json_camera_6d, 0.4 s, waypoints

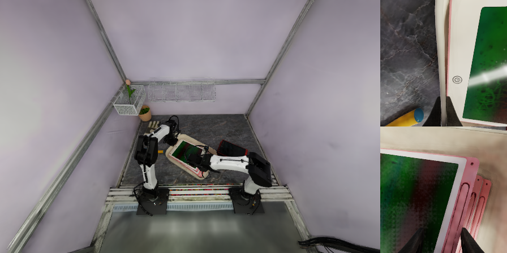R 83 251 825, 4 10 99, 95 30 -7, 46. L -146 156 928, 5 64 77, 84 38 -38, 3. Camera 879, 0 -63 -78
{"right": {"position": [0.083, 0.251, 0.825], "rotation": [0.310, -0.947, 0.086, 0.950, 0.305, -0.073], "gripper": 0.046}, "left": {"position": [-0.146, 0.156, 0.928], "rotation": [0.535, -0.669, 0.515, 0.843, 0.385, -0.376], "gripper": 0.003}}

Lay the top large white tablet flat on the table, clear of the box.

{"right": {"position": [0.058, 0.220, 0.820], "rotation": [0.525, -0.839, -0.146, 0.841, 0.537, -0.066], "gripper": 0.045}, "left": {"position": [-0.148, 0.186, 0.935], "rotation": [0.546, -0.605, 0.580, 0.837, 0.368, -0.404], "gripper": 0.000}}
